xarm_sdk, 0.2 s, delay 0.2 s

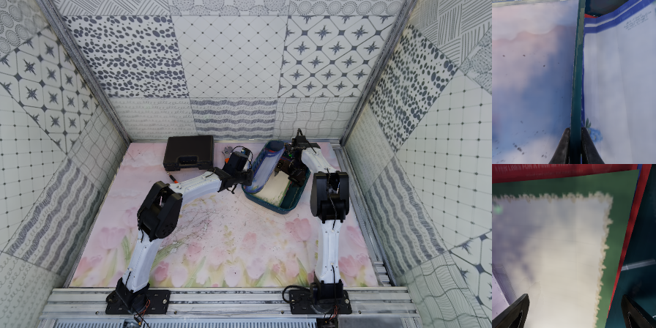R 479 -237 31, 11 28 -95, -45 -84 -30, 93. L 481 -69 66, 57 -41 -71, -39 -90 20, 8. Camera -110 -59 890, 62 0 -78, 0 -100 0
right.set_servo_cartesian([479.4, -236.6, 31.1, -162.7, 1.7, -27.6])
right.set_gripper_position(844)
left.set_servo_cartesian([480.6, -68.6, 65.9, 164.3, -42.5, -12.8])
left.set_gripper_position(74)

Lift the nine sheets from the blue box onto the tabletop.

right.set_servo_cartesian([476.6, -248.4, 29.1, -164.0, 1.0, -28.6])
right.set_gripper_position(850)
left.set_servo_cartesian([479.5, -71.3, 64.6, 164.0, -42.3, -13.8])
left.set_gripper_position(30)
